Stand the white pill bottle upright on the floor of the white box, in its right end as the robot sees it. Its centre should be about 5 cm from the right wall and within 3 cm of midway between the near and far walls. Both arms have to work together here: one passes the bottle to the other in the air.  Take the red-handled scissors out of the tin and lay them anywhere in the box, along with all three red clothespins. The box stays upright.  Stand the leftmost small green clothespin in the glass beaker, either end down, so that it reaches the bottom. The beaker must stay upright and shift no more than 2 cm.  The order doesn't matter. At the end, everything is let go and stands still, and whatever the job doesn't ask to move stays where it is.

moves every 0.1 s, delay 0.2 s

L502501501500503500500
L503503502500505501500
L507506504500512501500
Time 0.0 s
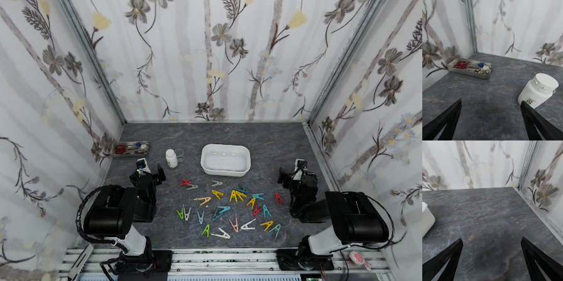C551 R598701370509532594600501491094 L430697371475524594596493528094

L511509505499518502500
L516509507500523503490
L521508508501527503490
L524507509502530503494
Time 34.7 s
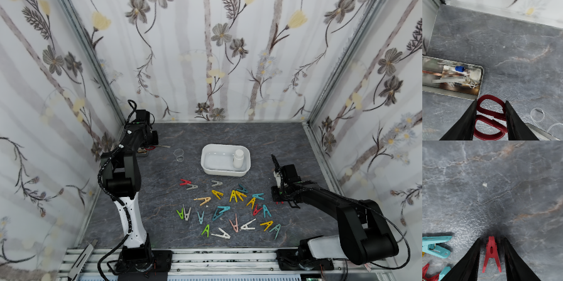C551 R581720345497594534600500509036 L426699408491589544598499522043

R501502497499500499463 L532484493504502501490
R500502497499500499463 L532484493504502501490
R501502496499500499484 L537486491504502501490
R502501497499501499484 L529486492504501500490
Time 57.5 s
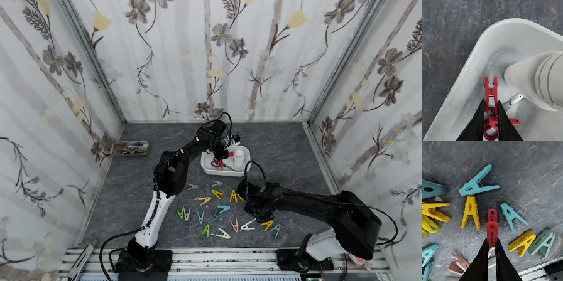C551 R553715321509599514588499452011 L524711394544588517539498408028

R499478501 L498519504501498503500
R499479501 L498518502500498503500
R499479501 L498513501
R499481501 L500506500
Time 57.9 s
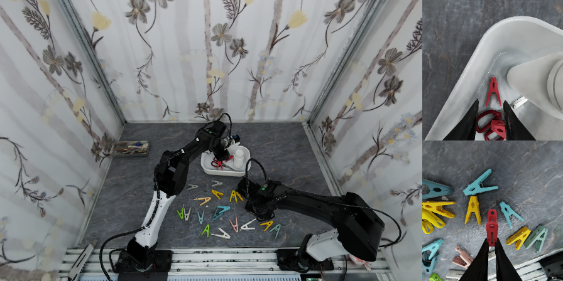C551 R553712321509599514588499452011 L524713395543588519540500409038

R499484501
R499486501
R499487501
R498487502
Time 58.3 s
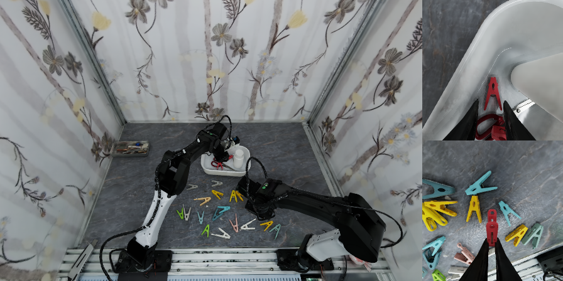C551 R553710321509599514588499452011 L524716396541589519541500409038

R498487502
R498489502
R499494500
hold
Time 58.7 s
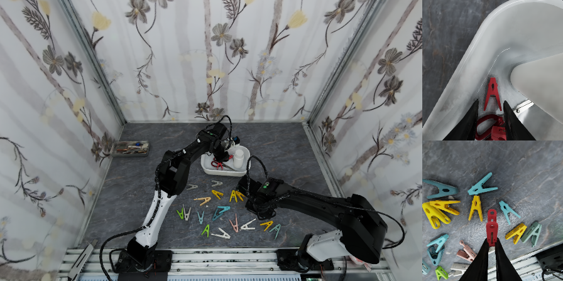C551 R552708321508599515588500452011 L524716396541589519541500409038

hold
hold
hold
hold
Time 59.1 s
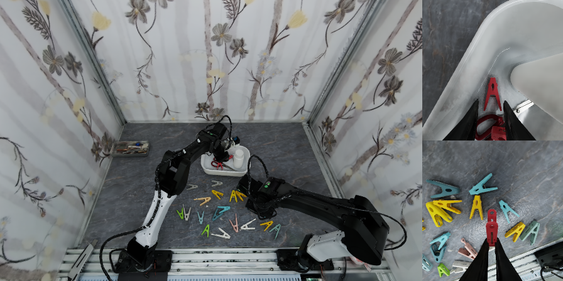C551 R552707321508599515588500452011 L524716396541589519541500409038

L499491500
L499483500
L499468500498496500500
L501453502498493500500
L501457503499493499500
L497461497495488501500
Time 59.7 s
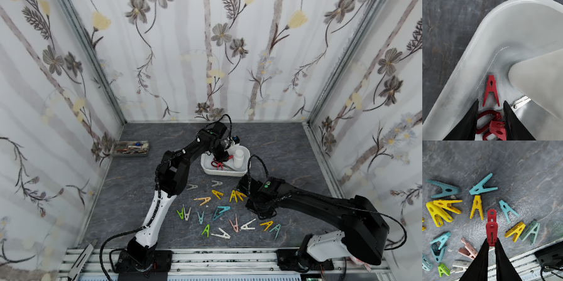C551 R552707321508599515588500452011 L524710396540590518544499410038

L493465491491483503500
L494469493493485502500
L486478484491482503500
L475492472487479504500
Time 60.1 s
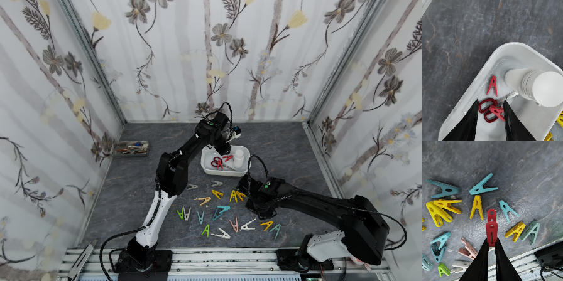C551 R552707321508599515588500452011 L524698396540589521552496415038

L467492464487476504492
L467478466492474502492
L479470482500480499495
L482473487501480498500
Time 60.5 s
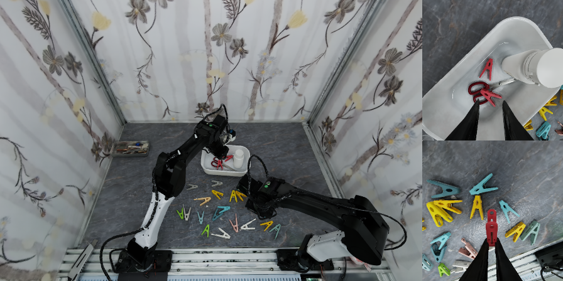C551 R552707321508599515588501452011 L517702386530595511568487428033

L480482484499479499500
L482489485498483500500
L479488483498481500500
L477485481498479500500
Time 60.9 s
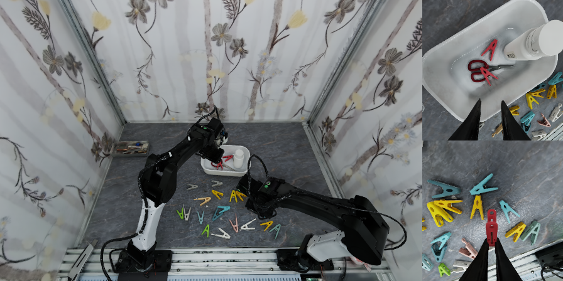C551 R552707321508599515588501452011 L510698377526596512581485443031

L480485484499483500500
L479484483499481500500
L476486480498479501500
L478490482497483501500
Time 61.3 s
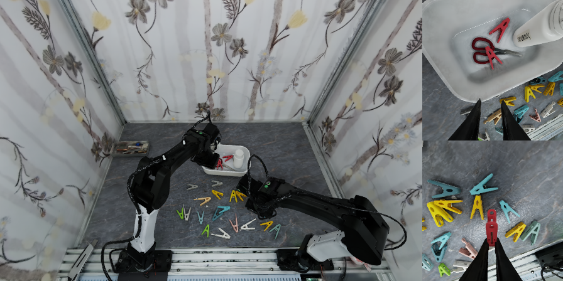C551 R552707321508599515588501452011 L504698370523597510589483458031

R500494500 L477489481497481501500
R500487501501498500490 L473490478496479501500
R501487500 L475491481497482502500
R499478504501496500490 L475489482497482502500
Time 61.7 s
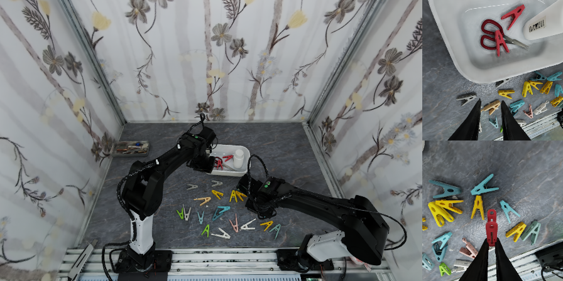C551 R552706322507599516588501452011 L499697362521598508595482475031

R496469508501493500490 L476490482497482502500
R494464512502492500490 L474493479496482502500
R490474518501492500490 L474493478495481502500
R489486522500491498490 L474492478495481503500
